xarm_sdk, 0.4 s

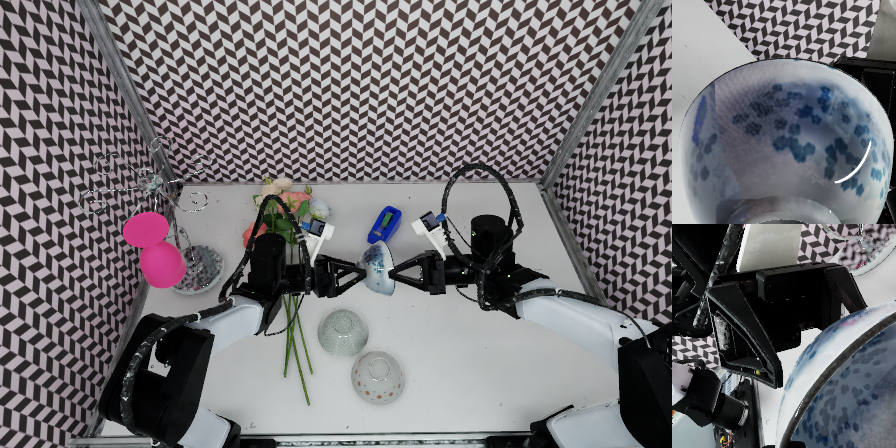R 280 -31 226, 5 98 -18, 69 -17 -70, 2. L 306 46 197, 22 -96 -15, -66 -26 70, 65. Camera -111 82 873, 62 0 -78, -1 -100 -1
right.set_servo_cartesian([280.3, -30.7, 226.1, -104.3, -43.4, 6.8])
right.set_gripper_position(19)
left.set_servo_cartesian([305.5, 46.0, 196.9, 101.7, -44.1, 4.6])
left.set_gripper_position(590)

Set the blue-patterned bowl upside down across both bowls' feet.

right.set_servo_cartesian([280.3, -30.7, 226.1, -104.3, -43.3, 6.7])
right.set_gripper_position(0)
left.set_servo_cartesian([306.1, 45.2, 195.1, 101.5, -43.6, 4.7])
left.set_gripper_position(230)
